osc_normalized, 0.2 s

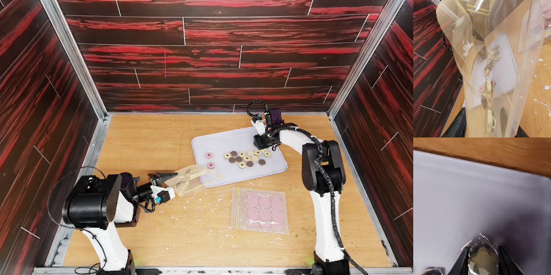R 550 -185 17, 45 20 -87, 41 -91 0, 30. L 310 164 107, 47 -88 -10, -61 -24 -76, 36. Camera -126 52 899, 63 0 -78, 0 -100 0

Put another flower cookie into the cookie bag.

[0.000, 0.000, 0.000, 0.002, -0.005, 0.000, 0.46, 0.000, 0.000, 0.000, 0.000, 0.000, 0.000, 0.28]
